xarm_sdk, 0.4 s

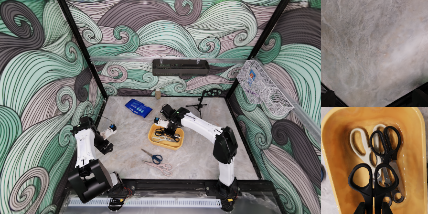R 302 12 124, 12 20 -97, 91 -41 3, 18. L 202 390 138, 14 -10 -99, -60 -80 -1, 88. Camera -124 65 893, 64 0 -77, 1 -100 1
right.set_servo_cartesian([302.5, 12.1, 124.0, 178.3, -13.6, 66.2])
right.set_gripper_position(172)
left.set_servo_cartesian([202.1, 390.1, 137.9, -179.7, -9.8, -37.0])
left.set_gripper_position(838)

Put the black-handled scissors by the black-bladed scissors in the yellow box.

right.set_servo_cartesian([289.2, 25.5, 61.8, 179.4, -14.3, 80.8])
right.set_gripper_position(122)
left.set_servo_cartesian([202.0, 390.1, 137.8, -179.6, -9.8, -36.9])
left.set_gripper_position(846)
